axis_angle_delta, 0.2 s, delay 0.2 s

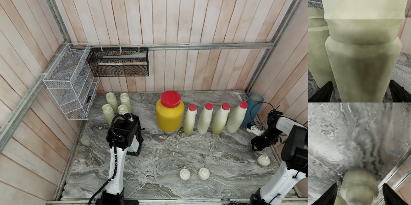R 316 -441 22, 1 -1 -100, 45 -89 2, 73. L 478 328 51, 85 53 -5, 53 -85 1, 90. Camera -139 101 911, 66 4 -75, 3 -100 -3

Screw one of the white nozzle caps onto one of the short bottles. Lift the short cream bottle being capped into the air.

right position: 0.0 0.0 0.0; gripper: 6.9
left position: 0.0 0.0 0.0; rotation: 0.62 0.53 -0.58 0.2; gripper: 8.6
